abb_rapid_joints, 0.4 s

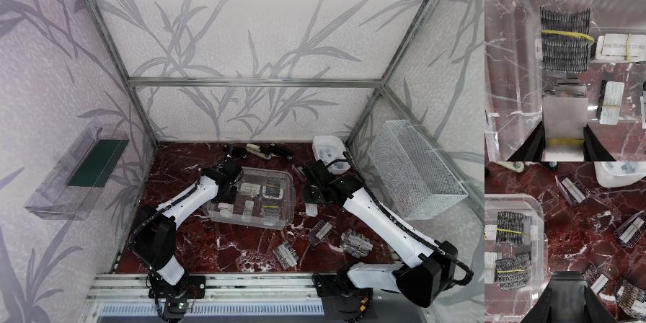R joints 29 75 69 -61 17 34, 278 -200 187, 46 -7 -88, -14 -99 0, 31. L joints -32 93 72 -54 -9 -24, 308 140 113, 29 -1 -96, -13 -99 -2, 45. Camera -120 76 883, 63 -1 -77, -1 -100 1
T_ROB_R: MoveAbsJ [29.5,75.4,69.2,-61.4,17.2,34.2], vmax, fine, tool0;
T_ROB_R: g_MoveTo 31.4;
T_ROB_L: MoveAbsJ [-31.7,93.3,72.3,-54.1,-8.9,-23.8], vmax, fine, tool0;
T_ROB_L: g_MoveTo 44.5;

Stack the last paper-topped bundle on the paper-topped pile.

T_ROB_R: g_MoveTo 22.1;
T_ROB_L: MoveAbsJ [-31.9,94.2,70.7,-51.3,-7.3,-23.9], vmax, fine, tool0;
T_ROB_L: g_MoveTo 0.0;
